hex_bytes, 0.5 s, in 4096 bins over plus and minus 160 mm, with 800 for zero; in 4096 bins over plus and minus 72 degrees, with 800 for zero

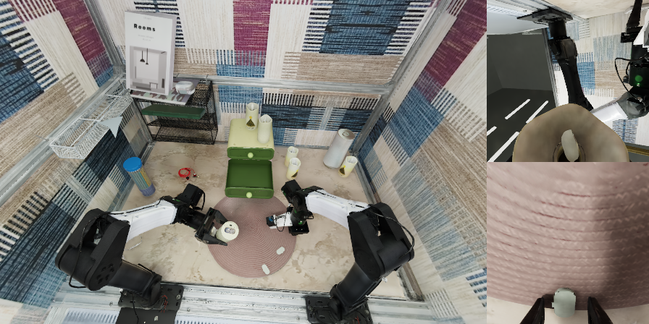R 212 796 346, 1 100 0, -2 0 100, 38. L -42 653 263, 92 7 -39, 40 -13 91, 52. Camera 817, 1 75 66, 100 -1 0

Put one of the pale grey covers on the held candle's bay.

7DE7C08108307F6807FFF800800800800800800E1F
